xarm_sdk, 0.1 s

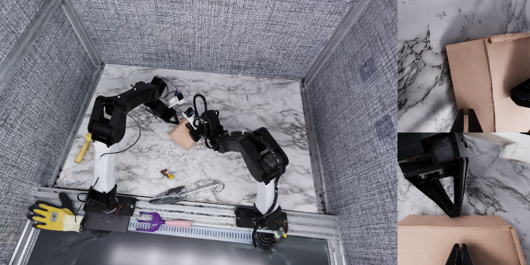R 372 30 53, 47 71 -53, 83 -55 -1, 4. L 397 89 32, -11 -61 -79, -58 -60 55, 6. Camera -106 -50 915, 46 3 -89, 9 -100 2
right.set_servo_cartesian([371.6, 29.9, 53.0, -179.4, -58.0, 56.0])
right.set_gripper_position(34)
left.set_servo_cartesian([397.0, 89.4, 31.7, 145.1, -16.6, -32.8])
left.set_gripper_position(56)

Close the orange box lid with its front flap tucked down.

right.set_servo_cartesian([361.8, 21.1, 26.0, -177.1, -52.5, 53.7])
right.set_gripper_position(23)
left.set_servo_cartesian([394.6, 87.1, 29.6, 145.0, -16.3, -33.0])
left.set_gripper_position(50)
